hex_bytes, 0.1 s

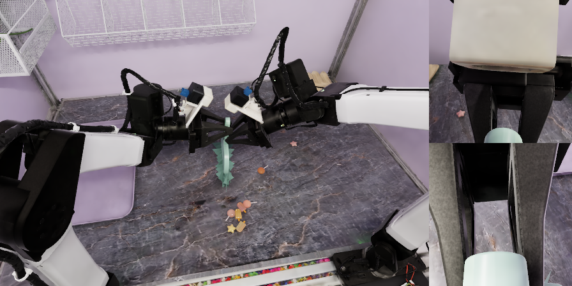R 39 449 417, -85 52 -1, -1 1 100, 19. L 25 416 417, 99 9 11, 11 0 -99, 19. Camera 628, 0 75 66, 100 0 0

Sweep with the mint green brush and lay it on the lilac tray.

7E68018058017F080EFFF7FA8007FF800800800FFF
